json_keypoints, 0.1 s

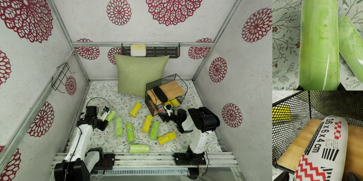R 347 -168 35, 69 64 -35, 68 -74 -2, 79. L 220 285 100, 37 -22 -90, -46 -89 3, 38. Camera -115 61 898, 63 -1 -78, -1 -100 0
{"right": {"points": [265.1, -244.3, 77.4, 313.8, -131.4, 35.7, 380.9, -204.8, 34.1]}, "left": {"points": [175.8, 311.6, 208.6, 206.5, 259.7, 100.8, 233.3, 311.2, 99.3]}}

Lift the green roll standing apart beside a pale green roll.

{"right": {"points": [266.0, -244.8, 77.9, 314.3, -131.6, 36.4, 382.1, -204.9, 35.4]}, "left": {"points": [190.5, 292.9, 246.7, 229.5, 245.0, 143.3, 242.5, 260.2, 143.1]}}
